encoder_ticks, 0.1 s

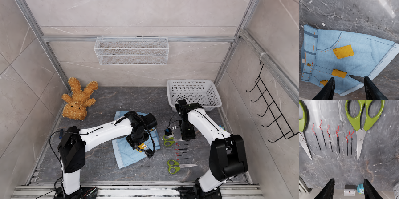R joints 15 91 69 -69 9 -80, 268 -262 112, 1 -16 -99, 100 7 0, 49. L joints -54 111 92 -69 -5 87, 231 8 108, 10 4 -99, -61 79 -3, 49. Camera -120 -49 883, 65 -1 -76, -1 -100 1
2217,3089,2829,1267,2152,1138,49,1434,3311,3095,1259,1988,3042,49

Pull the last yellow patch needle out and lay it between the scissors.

2218,3090,2830,1264,2145,1138,50,1434,3311,3095,1259,1988,3042,50
